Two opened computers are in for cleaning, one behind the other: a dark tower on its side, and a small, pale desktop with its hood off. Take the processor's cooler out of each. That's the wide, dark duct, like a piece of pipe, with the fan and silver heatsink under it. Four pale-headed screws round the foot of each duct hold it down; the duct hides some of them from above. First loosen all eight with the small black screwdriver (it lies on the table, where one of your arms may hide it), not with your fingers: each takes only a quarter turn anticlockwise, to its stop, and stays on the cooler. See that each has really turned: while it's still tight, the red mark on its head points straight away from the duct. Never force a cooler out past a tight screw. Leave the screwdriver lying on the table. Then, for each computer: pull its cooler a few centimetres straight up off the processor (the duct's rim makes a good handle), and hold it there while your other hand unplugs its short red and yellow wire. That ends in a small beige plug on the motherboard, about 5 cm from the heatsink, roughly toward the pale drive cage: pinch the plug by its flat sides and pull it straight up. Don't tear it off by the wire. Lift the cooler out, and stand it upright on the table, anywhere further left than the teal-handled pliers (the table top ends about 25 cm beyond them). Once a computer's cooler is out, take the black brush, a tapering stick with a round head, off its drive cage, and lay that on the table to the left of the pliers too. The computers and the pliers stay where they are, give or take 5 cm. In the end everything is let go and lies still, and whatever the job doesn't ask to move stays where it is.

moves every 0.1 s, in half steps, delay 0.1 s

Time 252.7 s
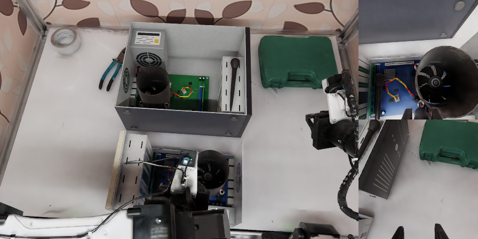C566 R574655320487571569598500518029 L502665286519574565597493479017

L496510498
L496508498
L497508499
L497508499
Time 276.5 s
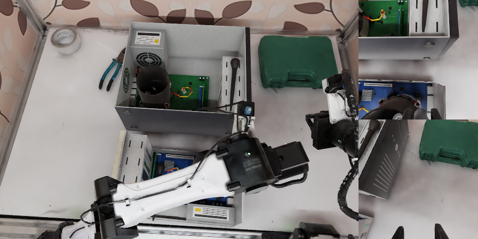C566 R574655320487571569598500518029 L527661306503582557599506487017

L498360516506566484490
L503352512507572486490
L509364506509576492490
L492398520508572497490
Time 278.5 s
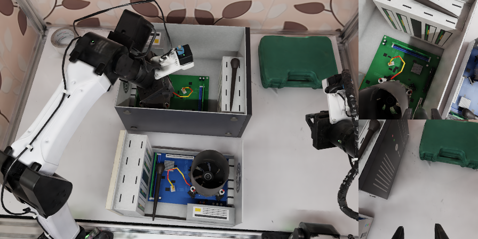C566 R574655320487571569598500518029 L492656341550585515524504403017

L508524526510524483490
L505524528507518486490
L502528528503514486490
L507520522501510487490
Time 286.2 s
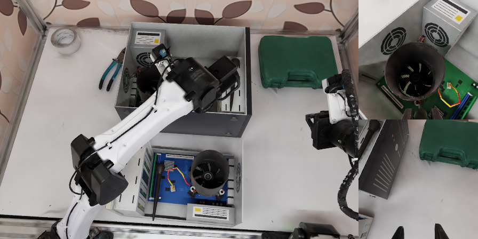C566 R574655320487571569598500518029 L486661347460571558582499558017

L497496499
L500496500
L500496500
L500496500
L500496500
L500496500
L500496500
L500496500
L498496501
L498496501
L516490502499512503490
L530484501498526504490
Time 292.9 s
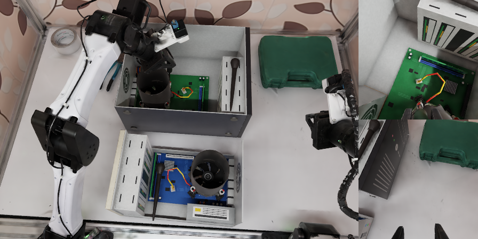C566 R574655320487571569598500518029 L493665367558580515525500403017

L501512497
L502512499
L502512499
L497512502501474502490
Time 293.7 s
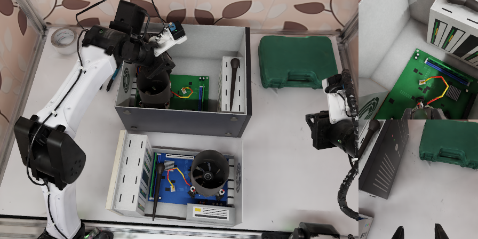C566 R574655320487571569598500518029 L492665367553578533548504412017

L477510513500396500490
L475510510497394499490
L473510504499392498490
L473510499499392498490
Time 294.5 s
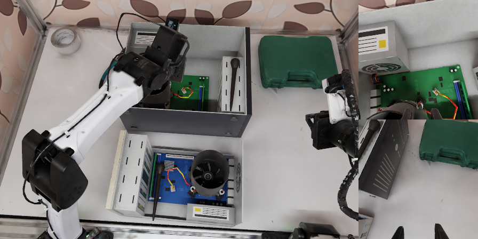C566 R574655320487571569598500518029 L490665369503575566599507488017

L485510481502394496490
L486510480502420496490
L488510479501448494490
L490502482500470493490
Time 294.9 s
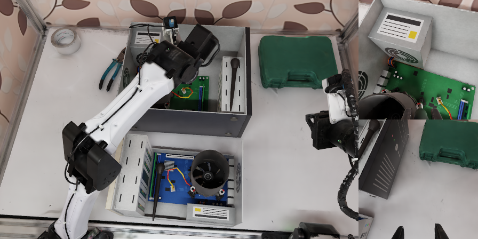C566 R574655320487571569598500518029 L488665369477574564596507527017

L494494487497482495490
L497486488496488498490
L497478488496492498490
L503472493499502498490
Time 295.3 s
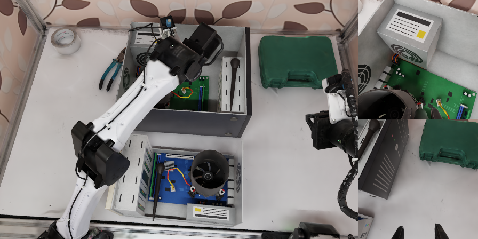C566 R574655320487571569598500518029 L488664369474574561594506533017

L506466501499510498490
L503476501500510500490
L502484499499508503490
L497492495
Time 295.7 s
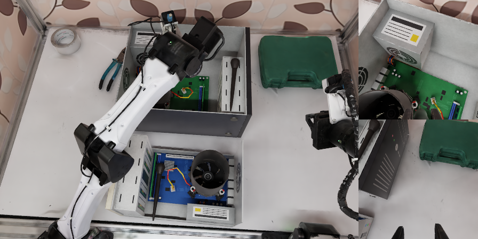C566 R574655320487571569598500518029 L490662369478575562596504528017

L495486496
L495486496
L495486496
L495486496
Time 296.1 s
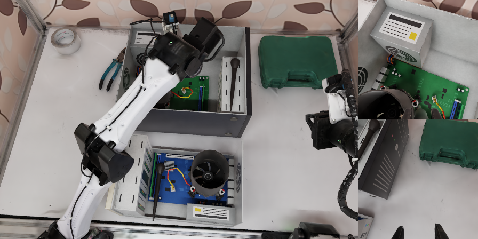C566 R574655320487571569598500518029 L490662369478576562596505527017

L495486496
L496486498
L496488498
L497488499
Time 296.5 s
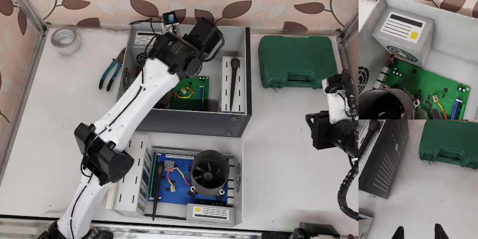C566 R574655320487571569598500518029 L490662369478576561596506527017

L496490501
L496490501
L497490499
L499490498
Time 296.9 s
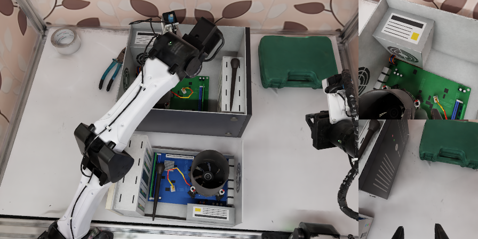C566 R574655320487571569598500518029 L490662369477575562596506528017

L499492498
L497492499
L499492498
L499494498
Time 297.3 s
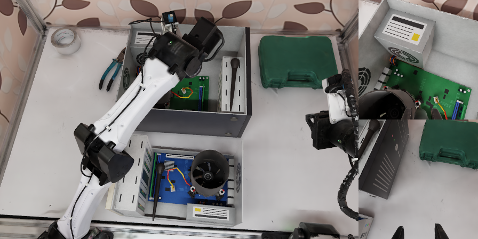C566 R574655320487571569598500518029 L489661369477575562596506528017

hold
hold
hold
L501506502
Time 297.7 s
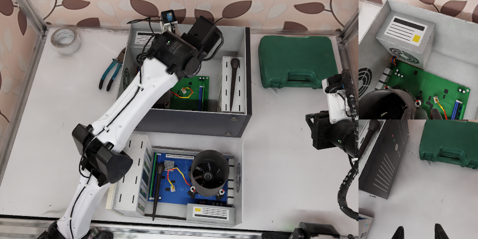C566 R574655320487571569598500518029 L489660369477575562596506528017

L501504502
hold
hold
hold
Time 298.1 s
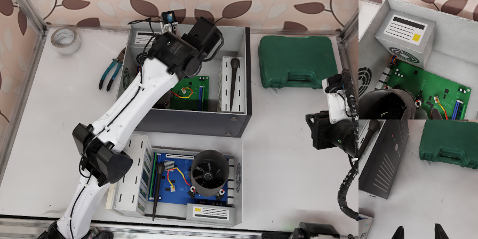C566 R574655320487571569598500518029 L489661369477575562596506528017

hold
hold
L500498500500518500490
L500498500498534501490
L502492503499550498490
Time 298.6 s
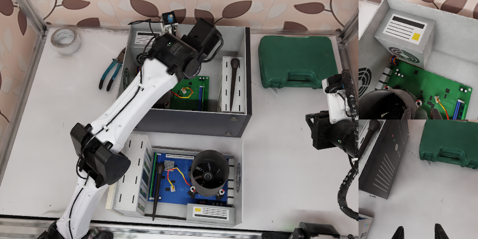C566 R574655320487571569598500518029 L488663367479576562597509523017

L508480516501558494490
L508488519499562496490
L511496517497566499490
L513508513497550502490
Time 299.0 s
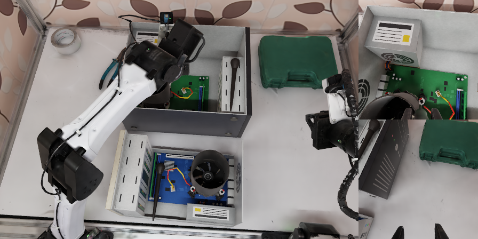C566 R574655320487571569598500518029 L488660368498576565600505497017

L514512510497534502490
L513516505498520501490
L512520504497514499490
L509514503499510498490
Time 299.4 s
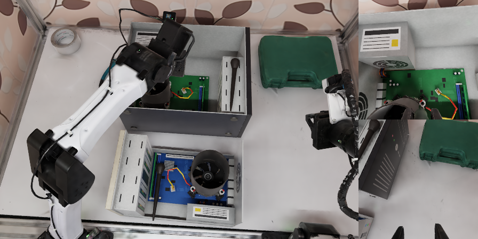C566 R574655320487571569598500518029 L488662369504577564599507486017

L508504504501508497490
L506502505499506496490
L508502504498506497490
L508502504498504497490
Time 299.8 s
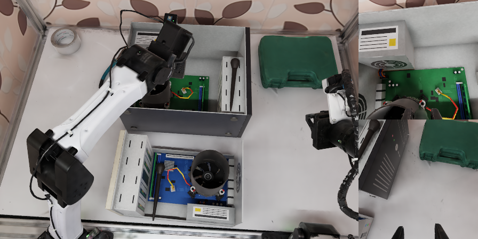C566 R574655320487571569598500518029 L489662369504576564598507484017

L508502504498504497490
L506502505
L505502504
L505502504
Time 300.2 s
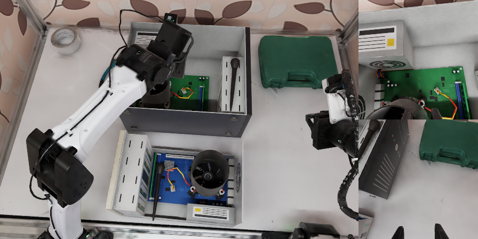C566 R574655320487571569598500518029 L489662369506577563598506483017

L505500504
L504502502
L501506502
L500512500
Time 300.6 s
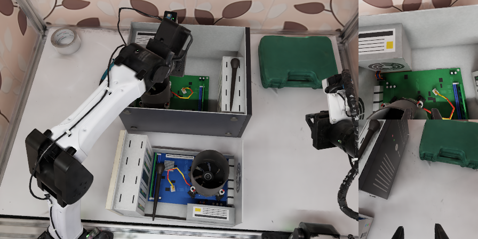C566 R574655320487571569598500518029 L489661369508576564598505482017

L500512500
L499512503
L499510506
L499514506
L499516503
L498514501
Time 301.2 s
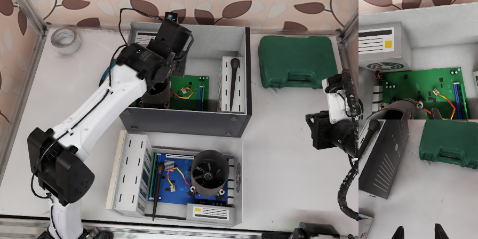C566 R574655320487571569598500518029 L490662369507577563598506482017

L498516501
L496522501
L496526498
L496518498
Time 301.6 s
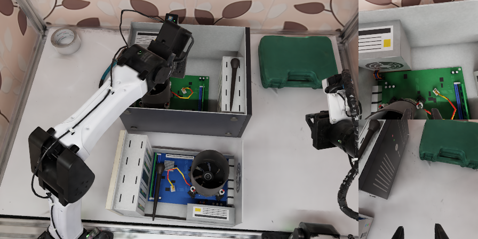C566 R574655320487571569598500518029 L490665369507577563598506482017

L497508499
L496508498
L496508498
L496506498
L496506498
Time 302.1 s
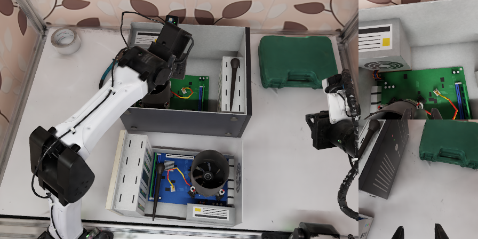C566 R574655320487571569598500518029 L490665370507577564598506482017

L496506498
L496506498
L497508499
L497508499
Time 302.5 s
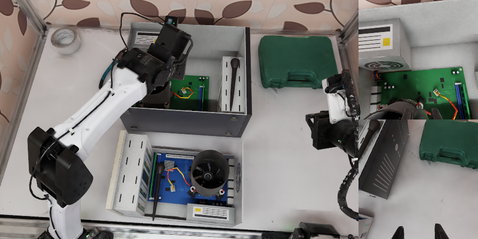C566 R574655320487571569598500518029 L489665369507576564598506482017

L497506499
L497506499
L497506499
L497506499
L491508494502480499490
L484512491504460499490
L485512486503442501490
L484510484501432502490
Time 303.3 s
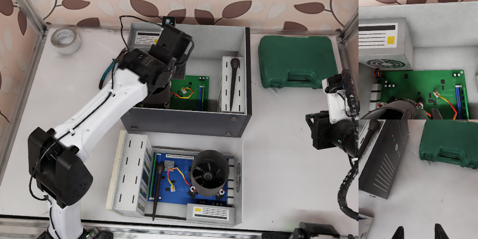C566 R574655320487571569598500518029 L488665369501575566600503495017

L492510484499426506490
L495512482499424503490
L496512481499444503490
L496512481500464500490
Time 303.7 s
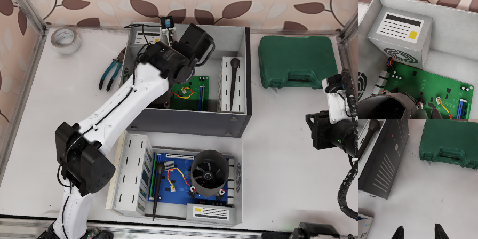C566 R574655320487571569598500518029 L488665369478574563596506527017

L497504485499480498490
L499494488496490501490
L502486489494496502490
L502476489
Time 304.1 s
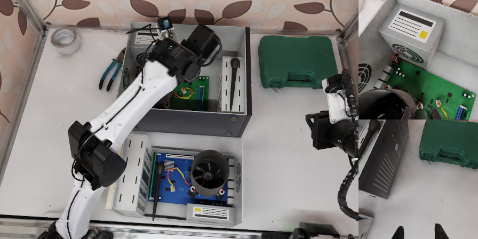C566 R574655320487571569598500518029 L487665369474574562594505534017

L507470495498506501490
L512468499501516502490
L511476498499516503490
L508480497499512503490
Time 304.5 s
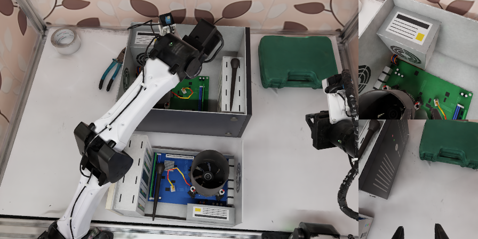C566 R574655320487571569598500518029 L489663369475575562595506531017

L504476495500508500490
L504476495
L501476494
L499476496
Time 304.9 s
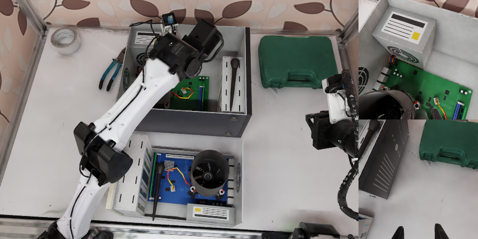C566 R574655320487571569598500518029 L489663370477575562596505529017

L499482496
L499488496
L501492497
hold
